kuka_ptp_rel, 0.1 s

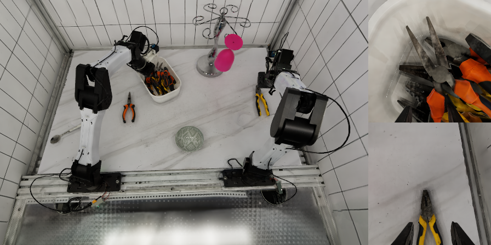R joints -17 93 61 -21 0 -11, 402 -428 119, 58 -18 -79, -14 -98 13, 39. L joints -18 139 119 -48 9 17, 526 106 53, 31 -26 -92, -61 -79 2, 35. Camera -183 -34 845, 47 -2 -88, -4 -100 1

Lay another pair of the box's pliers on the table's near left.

L: PTP_REL {A1 -0.02, A2 0.06, A3 0.12, A4 -0.06, A5 0.00, A6 -0.01}
L: GRIP(36.4)
